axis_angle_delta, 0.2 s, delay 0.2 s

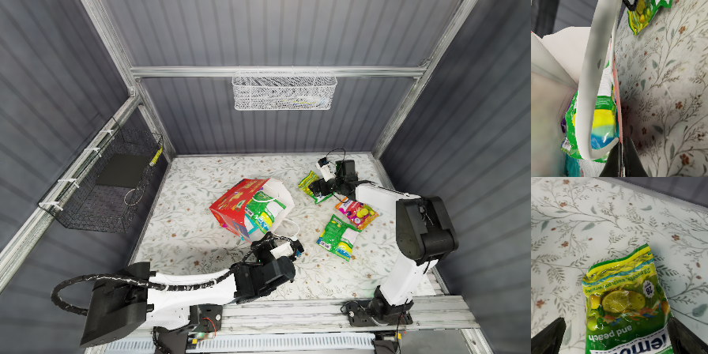R 482 -193 87, 64 32 -70, 43 -90 -1, 91. L 217 44 146, 92 -16 -37, -40 -38 -84, 2. Camera -51 62 797, 63 -1 -78, -3 -100 0

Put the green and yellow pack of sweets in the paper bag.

right position: -0.3 -0.8 -1.0; rotation: -0.06 -0.03 1.00 6.7; gripper: 8.6
left rotation: -0.99 -0.12 0.07 0.1; gripper: 0.0
